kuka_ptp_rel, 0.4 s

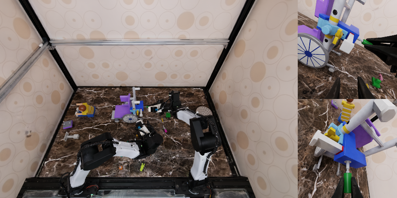R joints 13 109 68 5 -54 -79, 430 -70 152, 28 89 -34, 71 4 70, 12. L joints -67 123 65 28 -72 -55, 328 -48 113, 98 13 -15, 18 -88 45, 28. Camera -109 -58 888, 64 -1 -77, 0 -100 1

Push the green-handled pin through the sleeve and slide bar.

R: PTP_REL {A1 1.29, A2 0.20, A3 0.12, A4 1.02, A5 1.20, A6 1.18}
R: GRIP(5.6)
L: GRIP(27.5)
